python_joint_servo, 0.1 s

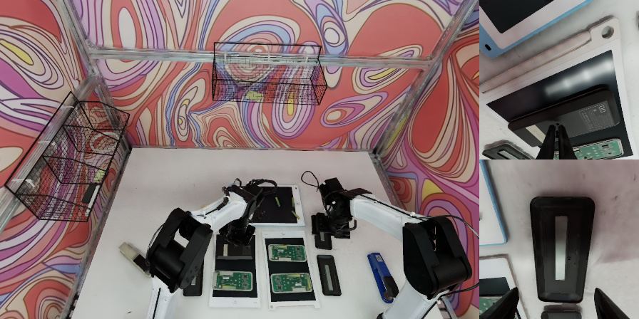R joints 16 103 65 -48 0 23, 318 -219 43, 7 2 -100, -15 -99 -3, 75. L joints -37 117 85 -62 0 -8, 293 91 42, -6 5 -100, -47 -88 -1, 2. Camera -87 114 894, 66 -4 -75, -3 -100 3
right.servo_j([0.274, 1.792, 1.143, -0.839, -0.006, 0.407])
right.gripper.move(0.075)
left.servo_j([-0.641, 2.043, 1.489, -1.083, -0.007, -0.136])
left.gripper.move(0.002)

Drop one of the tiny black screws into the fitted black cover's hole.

right.gripper.move(0.074)
left.servo_j([-0.641, 2.068, 1.484, -1.072, -0.002, -0.147])
left.gripper.move(0.000)
